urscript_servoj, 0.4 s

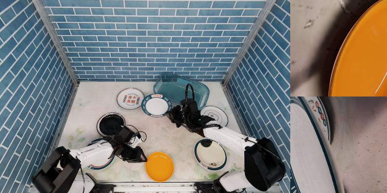R joints 29 85 53 -6 -9 82, 359 -78 152, 60 52 -61, -46 -40 -79, 5. L joints -38 78 31 -19 39 -35, 140 62 49, -14 -68 -72, -15 -70 70, 31. Camera -121 60 890, 63 -1 -77, -1 -100 1
servoj([0.5114, 1.4772, 0.9177, -0.0981, -0.1645, 1.4341]) # right
rq_move(242) # right
servoj([-0.6606, 1.3659, 0.5460, -0.3336, 0.6746, -0.6098]) # left
rq_move(169) # left

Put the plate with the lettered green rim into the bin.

servoj([0.3408, 1.5227, 1.1926, -0.3763, -0.3120, 1.2921]) # right
rq_move(255) # right
rq_move(166) # left
